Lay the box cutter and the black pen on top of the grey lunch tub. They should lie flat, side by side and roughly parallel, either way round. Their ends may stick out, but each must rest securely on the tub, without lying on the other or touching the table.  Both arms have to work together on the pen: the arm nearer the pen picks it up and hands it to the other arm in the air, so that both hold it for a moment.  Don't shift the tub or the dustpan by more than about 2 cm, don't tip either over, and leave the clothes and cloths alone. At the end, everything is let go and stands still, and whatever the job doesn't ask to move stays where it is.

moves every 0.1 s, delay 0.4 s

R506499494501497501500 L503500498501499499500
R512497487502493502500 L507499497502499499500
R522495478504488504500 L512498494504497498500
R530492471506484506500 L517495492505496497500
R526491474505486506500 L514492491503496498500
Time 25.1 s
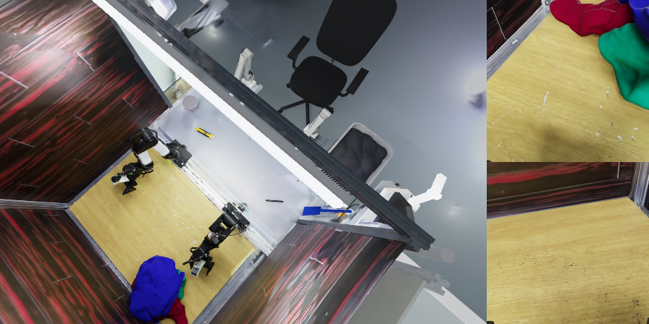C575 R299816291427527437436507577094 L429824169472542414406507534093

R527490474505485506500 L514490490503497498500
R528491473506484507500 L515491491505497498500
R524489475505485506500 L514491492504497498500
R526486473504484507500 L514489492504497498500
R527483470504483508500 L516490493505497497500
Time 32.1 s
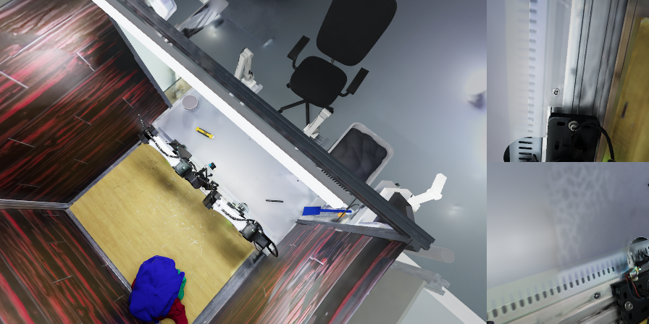C575 R451808304566575500550456426094 L510809228509599493440499420037

R504506541507481506495 L503494517502488504500
R503504535506484505500 L501494515502490504500
R501505540507482506500 L503494516502490504500
R499505542508481507500 L504494518502489504500
R499506550509478508500 L508495523502486504500
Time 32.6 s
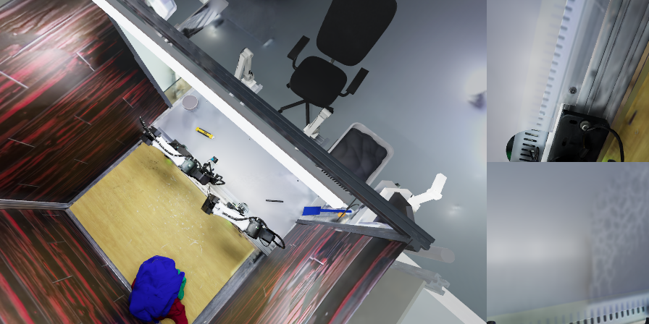C575 R455812315559580514567462436091 L514808232508600495454499411037

R496508555509476509500 L509495523501486504500
R491507555510476509500 L510497524501487503500
R489506555510476509500 L512497524500487502500
R487505553510476510500 L512497525500488501500
R485504554510476510500 L513498526500488501500
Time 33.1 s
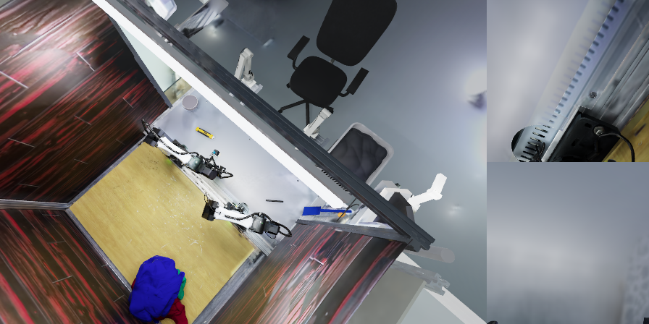C575 R457815329548583530582470452090 L518807239506600498473499404037

R482503553510476511500 L513499528500489501500
R479502553510476511500 L513499530500489501500
R476500552510476512500 L513501532500490500500
R474500551511477512500 L514502534500491500500
R473499548511478513500 L518506535500495500500
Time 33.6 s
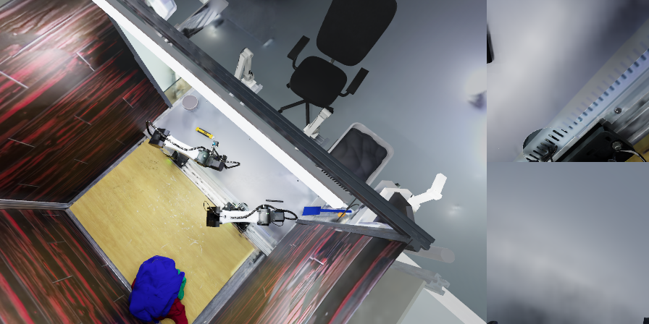C575 R456820347529584545595479477090 L525808250504600499494499400037

R472498545510480513500 L523508534
R475496536509484512500 L521507527500502499500
R474495535509485512500 L523508522500506498500
R474494533509485512500 L523508518500508498500
R474495532508486512500 L523509517500509498500
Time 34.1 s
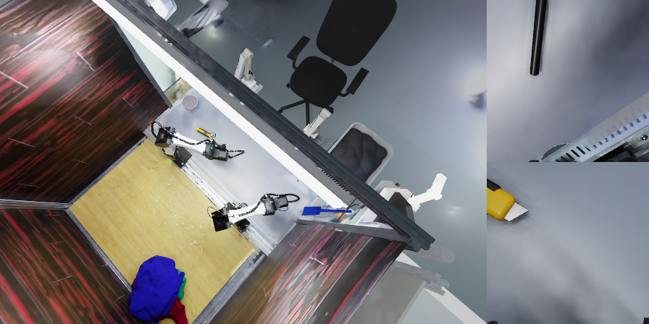C575 R452822364507583556599488506090 L531811263504600500511499401037

R477494525507490511500 L516505512500507499500
R478493521507492511500 L514503509500507499500
R480492518507493511500 L512502507500507499500
R480493519506493511500 L512503507499506500500
R480493518506493511500 L509504506499505500500
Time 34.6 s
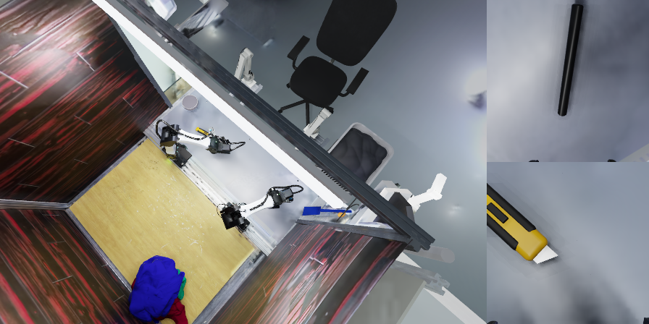C575 R448824375491580559597493525090 L540817272505600500505500400037

R480493516506494511500 L508502506499504500500
R481492515506495511500 L506501505499504500500
R481492514505495511500 L506501505499504501500
R481492514505495511500 L506501504499504501500
R482492513505496511500 L505500504499503501500
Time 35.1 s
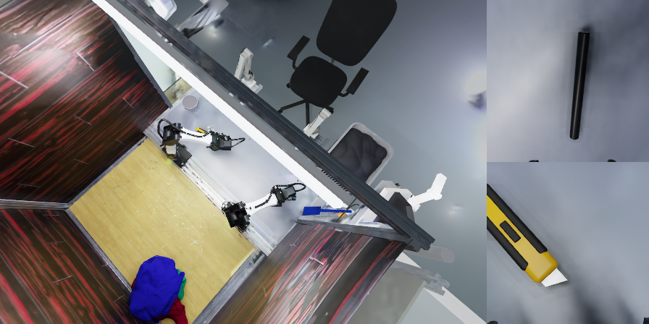C575 R445824380483579559594495533090 L545819274507600500498500400037

R483492510505497510500 L502499502
R484492508504499510500 L500498501
R484492506504499510500 L498497501
R485492506504499510500 L498497500
R485492506504499510500 L497497500
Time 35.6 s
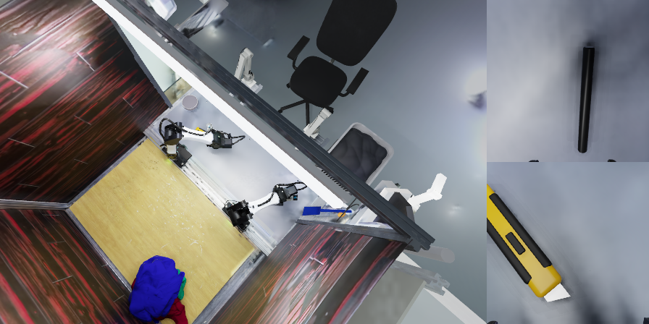C575 R444824383479578559592496538090 L548821276508600500494501400037

R485492506504500510500 L497498500
R485492505503500509500 L497498500
R487494504502500508500 L496500499498500502500
R490496502501500506500 L496500498
R493497501500500504500 L497500499
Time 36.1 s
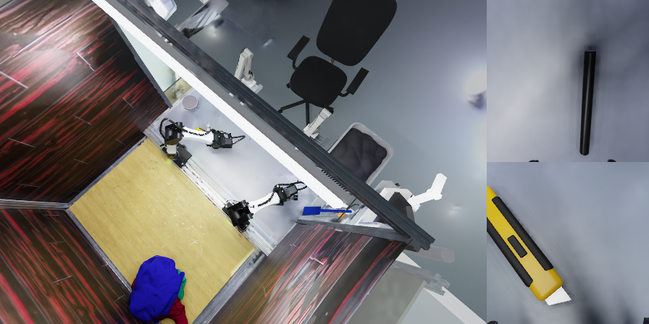C575 R444824384477577560592497539090 L549821276509600501493501400037

R496499500 L498500499
R498500499
hold
hold
hold
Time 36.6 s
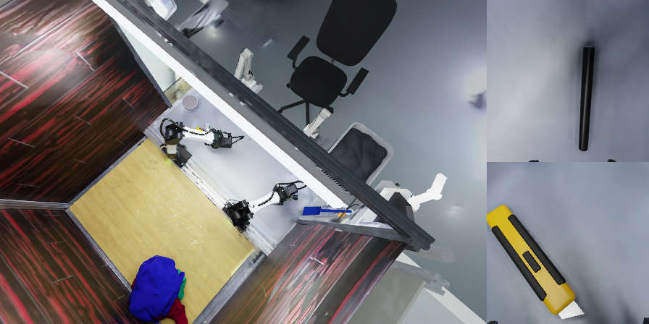C575 R440822385472573562592502539090 L548820276507600499493499400037

R494503505500497500494 L502503499500500498500
R487506511501495500494 L503505498500500496500
R476511518502491500494 L504509497500500493500
R467514522503489500500 L504513496500500491500
R471512520503490498500 L504511496500500490500
R473511519504490496500 L507508497501500487500
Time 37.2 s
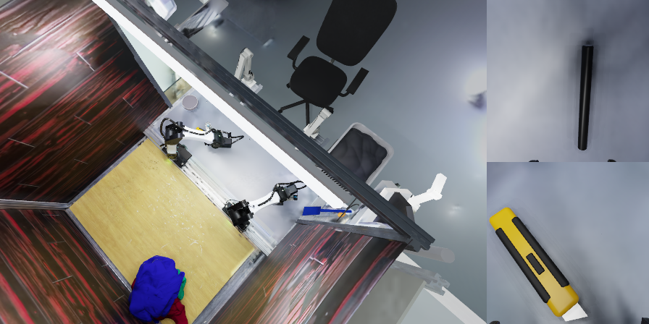C575 R440822386471573562592503540086 L548820276507600499493499400037

R474512520505491495500 L509508496501501485500
R479511516504493495500 L508507496501501487500
R486515514504495495500 L509508496501501486500
R494518512503498494500 L511508497501501485500
R497521509503500495500 L511512496501501485500
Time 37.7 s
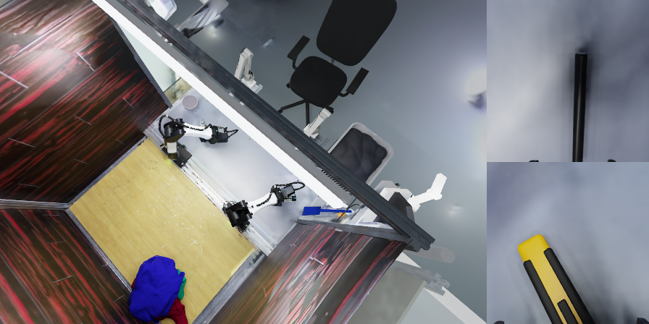C575 R427828394458570558585507553082 L548825274514599497493498400037

R498522507502501496500 L514514496501501485500
R505517510502502497500 L518519498501501488500
R508514514 L520523499502501490500
R511509519501506499492 L520523501502501493500
R515505522501511499492 L517524499501500495500
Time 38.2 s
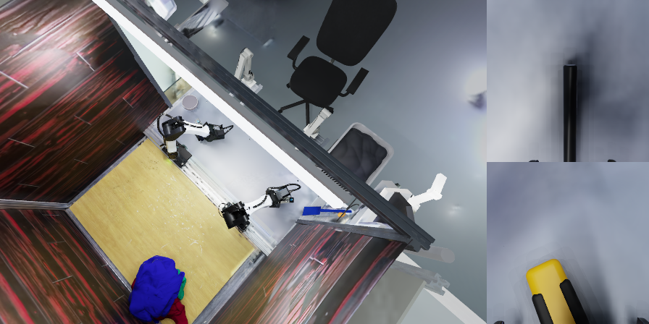C575 R420834399456570556581503559082 L548831272525597496493498400037

R523501525501517498489 L513515499501500495500
R528501526501521498493 L510507498501500495500
R532500525501523497490 L506503498501500496500
R534499522502523497494 L504503497500500497500
R533496518502521497493 L502503496
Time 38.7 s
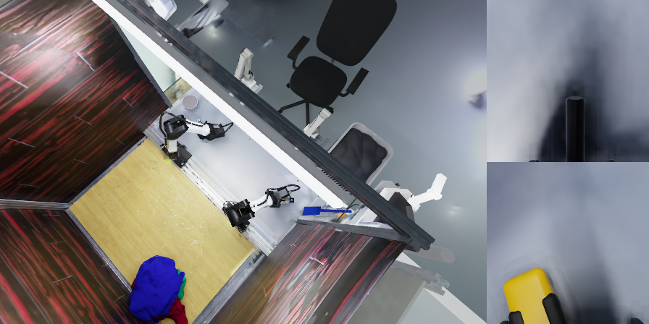C575 R421838404458570558583504556073 L552839272531595496492498400037

R531496514502518496500 L502504496
R520495505502512496500 L501503496
R510495496502508496500 L501502497
R505493480504505496500
R505492469506503497500
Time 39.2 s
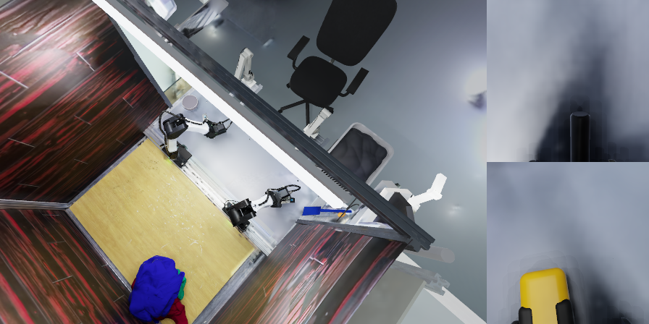C575 R430839411472570565594505535060 L554840273534594497492500400037

R506492472506502497500
R504493476509500498500
R501495481511498498500
R501497482512498499500
R503499483511498500500
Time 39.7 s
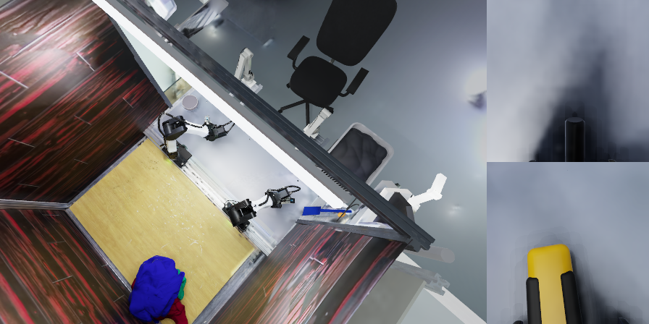C575 R434838405478569569597505525059 L555840272535594497492500400037

R503498488510498499500
R504497492510498498494
R503497493509499499494
R503498493509499500500
R502498492508499500500
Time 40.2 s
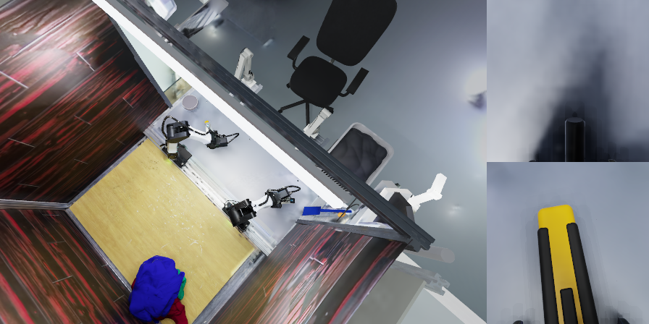C575 R435838397477562575597505525059 L555840272535594497492500400037

R502498492508500500500
R501498494507500500500
R500498497505500500500
R500498499503500500500
R500498500
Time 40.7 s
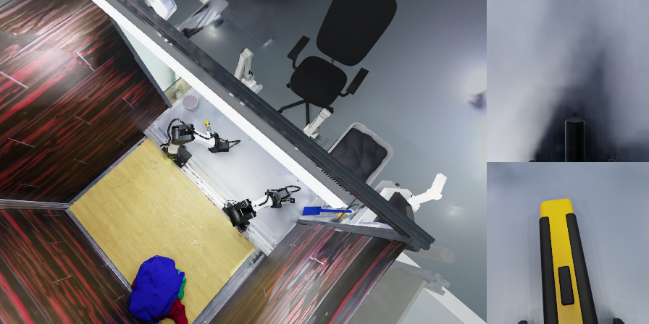C575 R436838394476555580596503527053 L555840272535594497492500400037

R501498499
hold
hold
hold
hold
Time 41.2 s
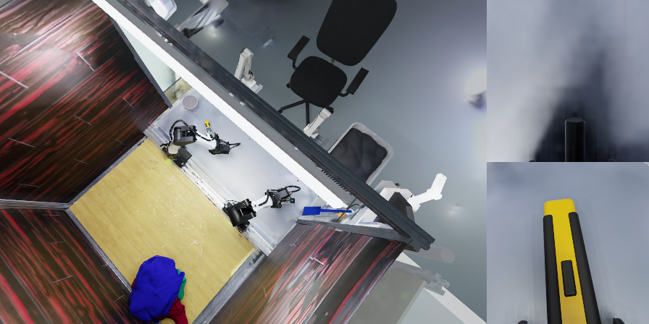C575 R436838393475552582596502528053 L555840272535594497492500400037

hold
hold
R500502498500499500500 L498503499
R500502496500497500500 L498505498
R499502496500497500460 L498505498500500501463
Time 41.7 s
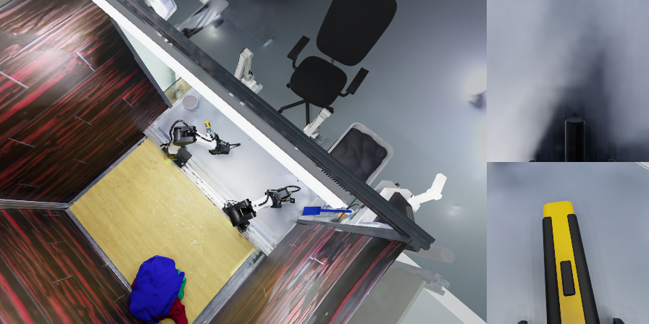C575 R436838393476551583596502527053 L555840272535594497492500400037

R498501497500498500460 L498505498500500501463
R496501498499498500466 L497502500500500501484
R497501499499499500469 L497502500500499501491
R497501499499499500469 L497502499499499502491
R497501499499499501469 L497502500500499502491
R496494501 L497496502
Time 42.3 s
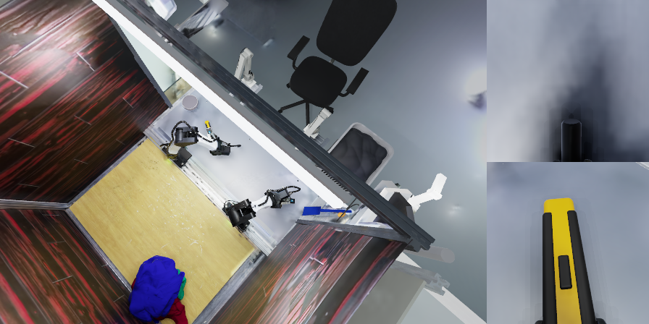C575 R437838392475550583596501529032 L555840272536593497492500400009

R495486503 L497491503
R492472510499497500490 L496479511502499501491
R491458517499495499490 L496467519505499500491
R486453525499493499490 L501464532511498498491
R483456529499492500490 L507464544517497495491
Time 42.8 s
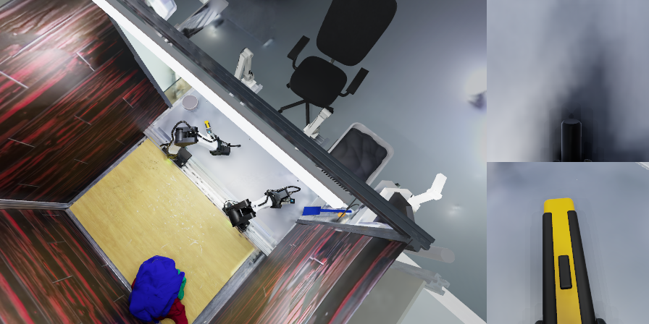C575 R436838392474549583596501529032 L555840272536593497492500400009

R481464527499493501490 L510469548520497495491
R480469528499493502490 L509473552524496495491
R480469530500492501490 L510472556526495494491
R484473526500493501490 L512472553525495493491
R484475529501493500490 L512470558527494493491
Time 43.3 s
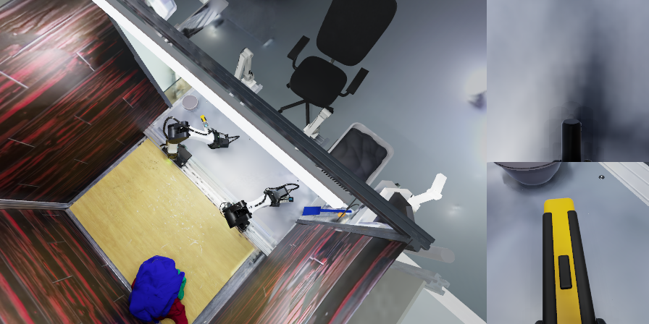C575 R432826399467551580592499538032 L550836275531595501492503400009

R482476532501492500490 L510469561530493493491
R486480527501494500490 L510470553526494493491
R486480530502493499490 L506468555527493494491
R485482533503492499490 L502467558529492495491
R490484527503494499490 L502469550525492495491
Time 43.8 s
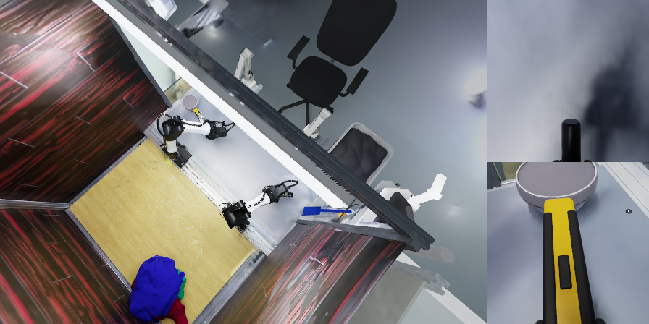C575 R424819410456551574587503550032 L549834288530593520494523403009

R485486532503493499490 L499466552526491495491
R483489534503493500490 L497462554528490495491
R488491529503494500490 L497464549525490495491
R484494533504493500490 L494460550527488496491
R483497534504493500490 L491456553529487497491
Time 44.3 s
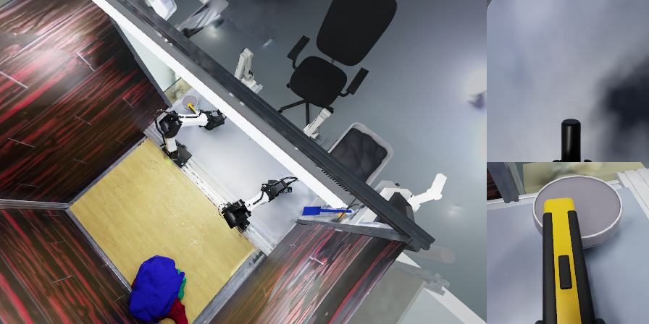C575 R417815420447552566579503561032 L548831301528587541498543410009

R479500536504493500490 L484452556531484498491
R477500538505493499490 L479449557532483499491
R487498528506497499490 L485454545527486497491
R498495520506500499490 L484454541526486497491
R504494513506502499490 L484454537524486497491
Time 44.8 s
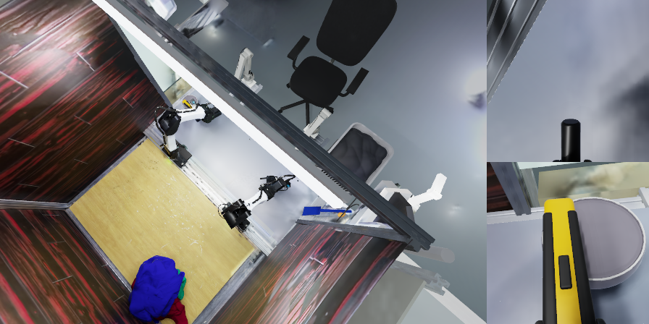C575 R409815430438553558571505570032 L544827312521577560503561421010

R504494511506502500490 L483453537524485497491
R504494510506501500490 L487457531521488496491
R503494509506501500490 L488459527519489496491
R502495508505501500490 L488461525518489496491
R502495506503501499490 L488461524518489495491
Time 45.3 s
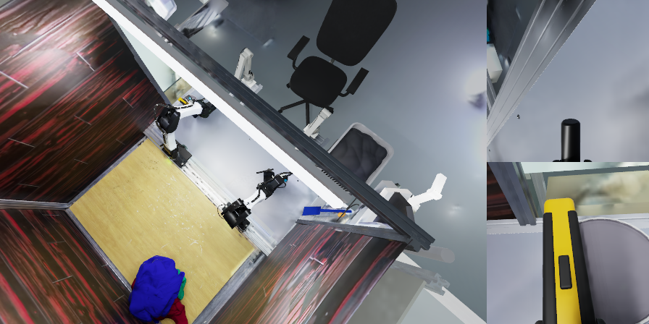C575 R403816436435553554567505574032 L537821323509564577506576436010

R501497503 L488462523517489495491
R501497501 L489464521516490495491
R500498500 L490463521515490494491
R500498500 L490464520515490494491
R500498500 L489465520515490494491
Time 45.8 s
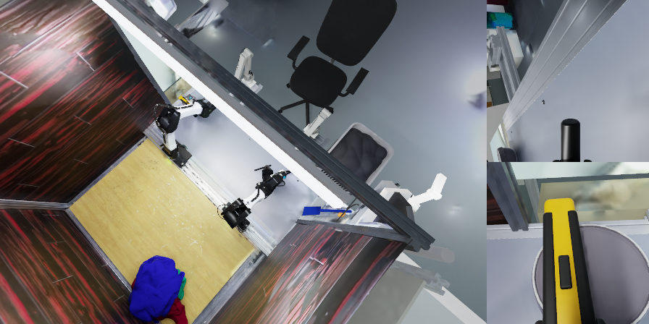C575 R404816438436551557568502574032 L533817328503555583508583445010

R500498499 L491466518514491494491
R500498499 L493469516513492494491
R500498499 L495470514512493494491
R500498499 L496471513511493494491
R500498500 L496472513510493494491
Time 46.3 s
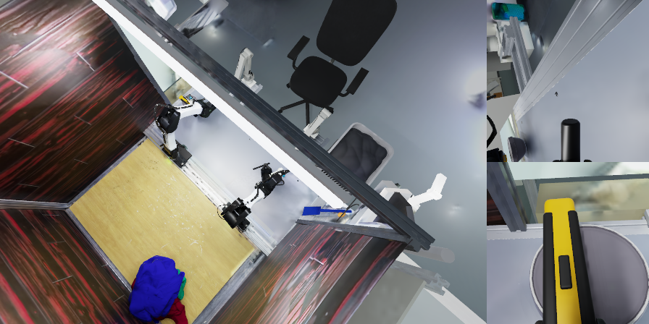C575 R404815438436551558568502573032 L531815330498550586509586450010

R500498500 L496472513510493494491
L498473512509494493491
L500476510508496494491
L503480508506498494491
L503488505504499496491
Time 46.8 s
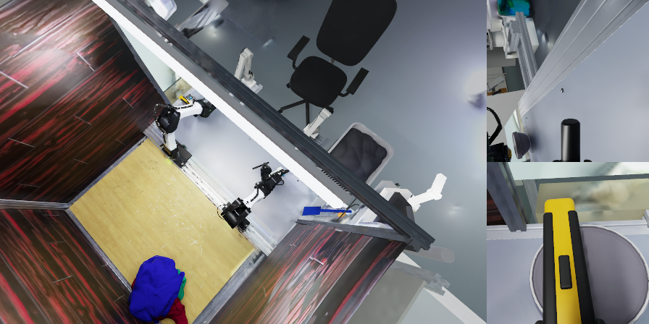C575 R404815438436551558568502573032 L530814331496548588509588453010

L502496502
hold
L501502500
L501502500
L501502500
